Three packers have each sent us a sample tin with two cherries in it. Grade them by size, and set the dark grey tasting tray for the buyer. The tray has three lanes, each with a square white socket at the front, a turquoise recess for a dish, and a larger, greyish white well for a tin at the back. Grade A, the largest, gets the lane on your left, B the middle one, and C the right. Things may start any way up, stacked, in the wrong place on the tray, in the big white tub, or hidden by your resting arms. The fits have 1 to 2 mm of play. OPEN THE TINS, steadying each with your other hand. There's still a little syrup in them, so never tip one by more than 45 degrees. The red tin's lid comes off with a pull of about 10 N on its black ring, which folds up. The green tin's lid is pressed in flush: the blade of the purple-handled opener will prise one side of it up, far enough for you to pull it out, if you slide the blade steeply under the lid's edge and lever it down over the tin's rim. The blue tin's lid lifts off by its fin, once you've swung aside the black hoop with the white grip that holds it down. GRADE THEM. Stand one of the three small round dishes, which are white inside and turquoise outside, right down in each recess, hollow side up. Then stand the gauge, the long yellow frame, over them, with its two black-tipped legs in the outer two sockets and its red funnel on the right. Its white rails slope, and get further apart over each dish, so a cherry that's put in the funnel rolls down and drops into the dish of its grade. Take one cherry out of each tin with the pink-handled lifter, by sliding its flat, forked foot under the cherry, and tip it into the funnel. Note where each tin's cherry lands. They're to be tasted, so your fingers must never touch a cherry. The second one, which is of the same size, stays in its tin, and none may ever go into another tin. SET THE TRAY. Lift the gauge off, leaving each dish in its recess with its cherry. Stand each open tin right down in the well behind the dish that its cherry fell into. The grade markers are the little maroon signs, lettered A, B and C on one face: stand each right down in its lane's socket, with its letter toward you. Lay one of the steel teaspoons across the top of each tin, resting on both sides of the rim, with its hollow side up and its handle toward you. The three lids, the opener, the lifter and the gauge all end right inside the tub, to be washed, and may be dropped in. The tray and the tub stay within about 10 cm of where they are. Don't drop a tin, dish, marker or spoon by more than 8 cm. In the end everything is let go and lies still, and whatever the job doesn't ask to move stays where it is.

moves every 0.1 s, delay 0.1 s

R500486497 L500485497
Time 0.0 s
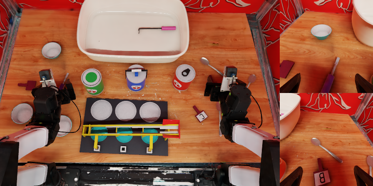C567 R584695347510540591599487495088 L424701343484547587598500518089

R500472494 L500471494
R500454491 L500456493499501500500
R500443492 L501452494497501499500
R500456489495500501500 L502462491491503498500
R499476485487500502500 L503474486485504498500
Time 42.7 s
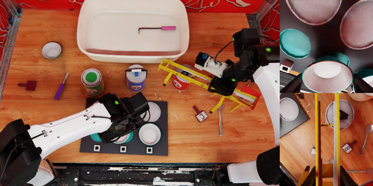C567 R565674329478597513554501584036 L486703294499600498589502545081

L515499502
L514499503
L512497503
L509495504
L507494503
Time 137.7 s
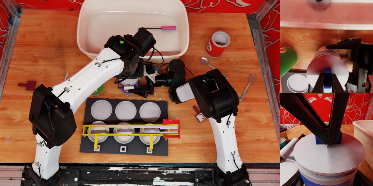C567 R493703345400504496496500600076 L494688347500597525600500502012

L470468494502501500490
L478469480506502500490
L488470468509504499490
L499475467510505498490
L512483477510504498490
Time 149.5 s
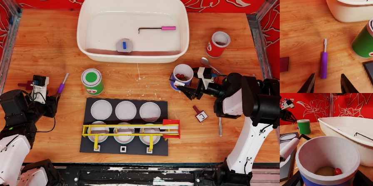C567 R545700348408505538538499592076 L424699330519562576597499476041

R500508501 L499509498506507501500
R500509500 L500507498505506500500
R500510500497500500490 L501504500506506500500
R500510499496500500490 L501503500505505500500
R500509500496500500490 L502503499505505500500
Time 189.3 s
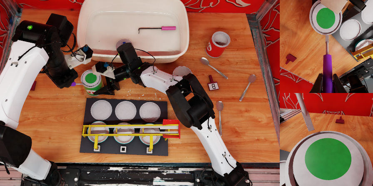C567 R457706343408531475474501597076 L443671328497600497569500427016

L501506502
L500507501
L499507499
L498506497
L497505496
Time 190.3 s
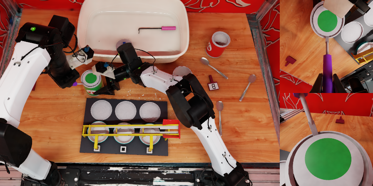C567 R457706343408531475474501597076 L444674329497600498569500428016

L498501496
L499501496
L499502497
L500503498
L501504498
L501505500
L502506501
L502506500
L502506500
L502506500
L502506500
L501506500
L501505500
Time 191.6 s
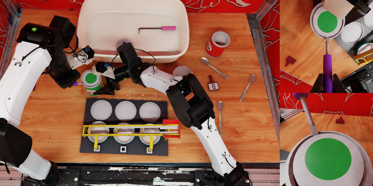C567 R457706343408531475474501597076 L444675329497600498569501428016

L501503500
L500503500
L500503500
L500503500
L500502500
L500502500
L501502500
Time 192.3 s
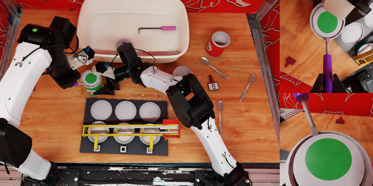C567 R457706343408531475474500597076 L444675329497600498569501428016

L501502500
L500502500
L500502500
L498505498503501495490
L496507496508501491490
L496510495511501487490
L496511496512502486490
L497511497512502486490
L497512497512503486490
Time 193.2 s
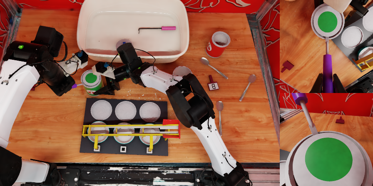C567 R457706343408531475474500597076 L442677327509599512571502429016

L498512498512503486490
L498513499512503486490
L499513500513503486490
L499514500513504486490
L500514501514504486490
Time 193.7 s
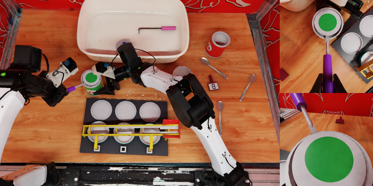C567 R457706343408531475474501597076 L440682325528592529571500430016

L499511500514503487490
L499511499514503488490
L498511499514503488490
L499511500514503488490
L499511500514503489490
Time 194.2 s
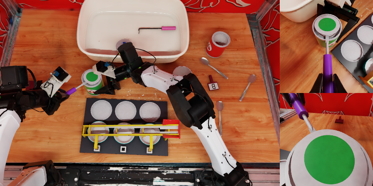C567 R458706343408531476475501597076 L439687324545577544571499429016

L500511500514503489490
L500511500514502489490
L500511500514502489490
L500510500514502489490
L500510501514502489490
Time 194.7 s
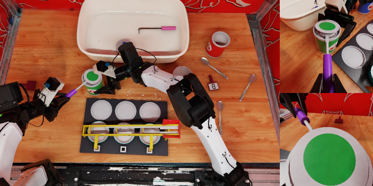C567 R458706344408531476475501597076 L439692324558558556570499429016

L501510502514501489490
L502509502513501489490
L501509502512500490490
L500505503509500492490
L499502503507500494490
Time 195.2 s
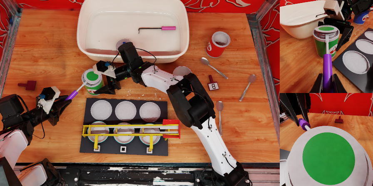C567 R458706344408531476475501597076 L440697324567537564569500428016

L498499503504499497490
L498498502
L495496499499499502490
L492494495497500503490
L489493492495500505490
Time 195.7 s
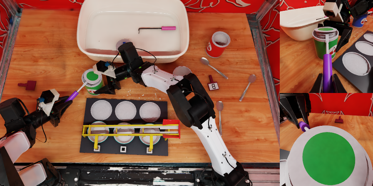C567 R458706344408531476475501597076 L440698324568533565569500428016

L486492491495500506490
L487488492495500508490
L489485492494501509490
L492477493492502511490
L493472495489501513490
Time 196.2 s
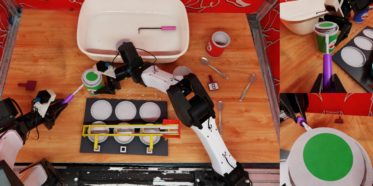C567 R458706344408531476475501597076 L436697321566541563570498428016

L494468494487501515490
L496467492484501517490
L497478491487500512490
L497488491491500508490
L498497491495499504490
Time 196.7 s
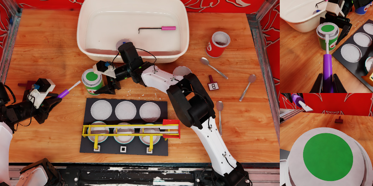C567 R458706344408531476475501597076 L434686320557561555569500428016

L498494496498500503490
L498491500
L498489501503501502490
L499488503504501502490
L499490503504501502490
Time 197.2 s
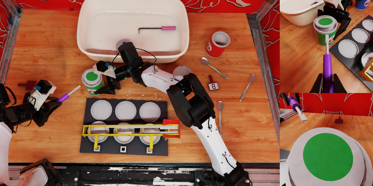C567 R458706344408531476475501597076 L434687318556565551570497428016

L499494503
L500498501
L500499501
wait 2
L502482509
L505464517
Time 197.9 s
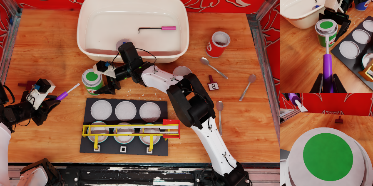C567 R458706344408531476475501597076 L433684319555564553569501428016

L509457534
L511463544498498498490
L512481546495496497490
L509490546495494498490
L507493546497494499490
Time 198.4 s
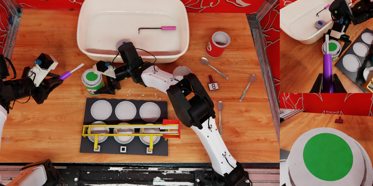C567 R458706344408531476475501597076 L439669333558563552566502424016

L507494548499494500490
L507497550501495500490
L508499550501495500490
L505499539502496500490
L506501539502496500490
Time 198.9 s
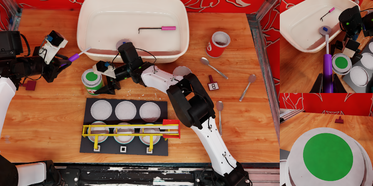C567 R458706344408531476475501597076 L444668349557565550567499426016

L508503541502496500490
L511506548502497500490
L507506539502497501490
L507508538503496501490
L508510540503496500490
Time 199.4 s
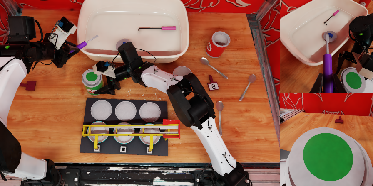C567 R458706344408531476475501597076 L449670362557565550567499426016

L512513546503497500490
L509512539502497500490
L509514536502497500490
L510514537503497500490
L513517541504497500490
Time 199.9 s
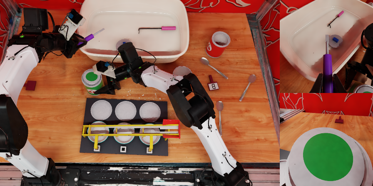C567 R458706344408531476475501597076 L454675374557565550567499426016

L510517535503497500490
L509517529503497500490
L507513526503497500490
L508511525503497500490
L507511523503497500490
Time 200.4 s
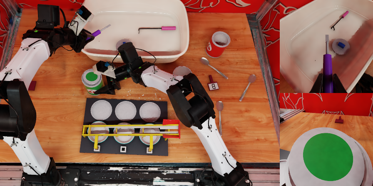C567 R458706344408531476475501597076 L459682384556565551568499426016

L506511519503497500490
L504510517503497500490
L503508516502497500490
L503507516502498500490
L504507516502498500490
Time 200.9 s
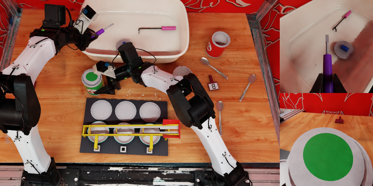C567 R458706344408531476475501597076 L461685388556565551568500427016

L504509514502498500490
L503509512502498500490
L501507510502498500490
L500504510502497500490
L500503509502497500490
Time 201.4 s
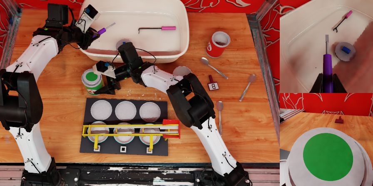C567 R458706344408531476475501597076 L463687389556565551568500426016

L500503509502498500490
L500503508
L500503507
L500502505
L500501503
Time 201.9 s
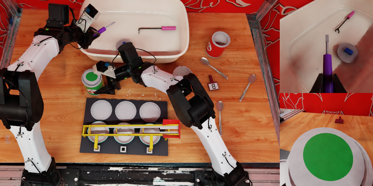C567 R458706344408531476475501597076 L463688391555564553569501427016

hold
hold
hold
hold
hold
L500500499500500500540
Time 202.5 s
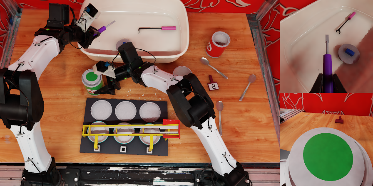C567 R458706344408531476475501597076 L463688392555564554569501428016

L500500499500500500540
L500501499500500500540
L500501499500500500519
L500501499499500500512
L500501498
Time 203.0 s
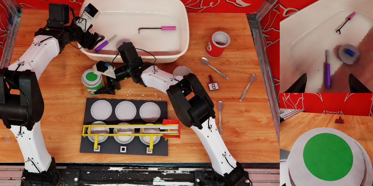C567 R458706344408531476475501597076 L463688392555564554569502428069

L500501498
L500501498
L500501498
L493493491
L486485484
L477474469
L470462455
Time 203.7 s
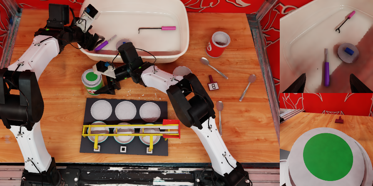C567 R458706344408531476475501597076 L462688391555565553569500428071

L470458451501501501500
L477461453500502501500
L483472454498503502500
L490489464496503501500
L490493462495502502500
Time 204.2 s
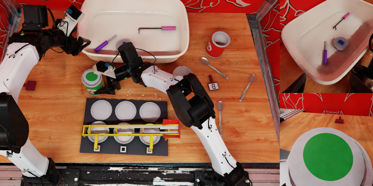C567 R458706344408531476475501597076 L452674377553565555571502429071

L489491459495502502500
L486486451495502503500
L488485462497502502500
L492488460497502502500
L495495456495502503500
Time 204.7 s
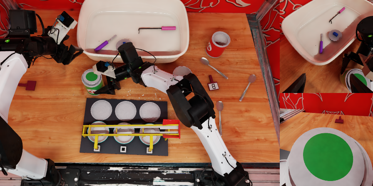C567 R458706344408531476475501597076 L447668364551569552570502429071

L495497447494502503500
L498498446494501504500
L502503446494500505500
L505509452494500506500
L509516464493500505500
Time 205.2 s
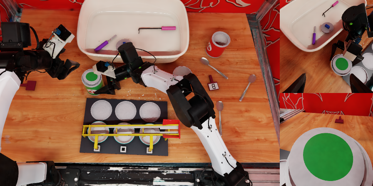C567 R458706344408531476475501597076 L447666347548573548570501428071

L513520476494500505500
L513522487495499504500
L512521494496499503500
L510516501498498503500
L510516505499498503500
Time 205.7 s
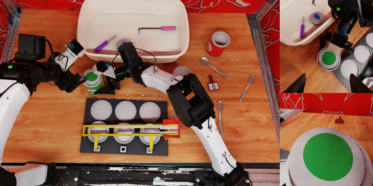C567 R458706344408531476475501597076 L452673340546579541568499426071

L510519506498498502500
L508520506498498502500
L505517505498497502500
L503511503
L502510502
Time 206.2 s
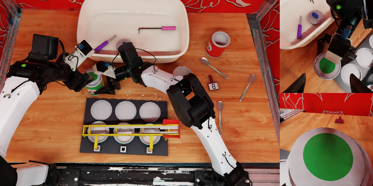C567 R458706344408531476475501597076 L457677342543580541568500427071

L501511502499499501500
L502513502498499502500
L503514501497499502500
L503513501498499502500
L501509501
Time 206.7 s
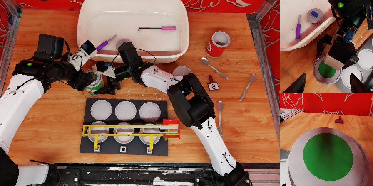C567 R458706344408531476475501597076 L459680343542582540569500427071

L499506500
L499505499
L499506498
L499506498
L499506497
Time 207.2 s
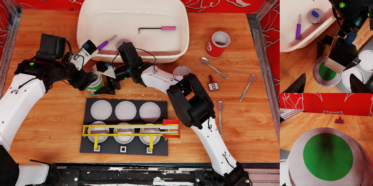C567 R458706344408531476475501597076 L459681344541582540569501428071

L499505497
L499503498
hold
hold
hold
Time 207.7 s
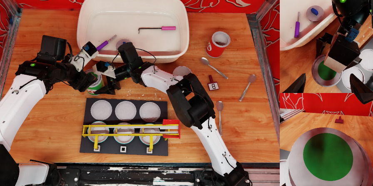C567 R458706344408531476475501597076 L459682343540582540569500428071

L501505501
L501511502
L502516502
L502516503
L503514504
L502507504
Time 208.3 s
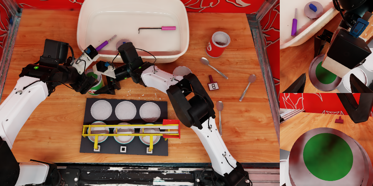C567 R458706344408531476475501597076 L459687343540583539569500428071

L502503504
L501501503
L501501502
L500502501
L500505500
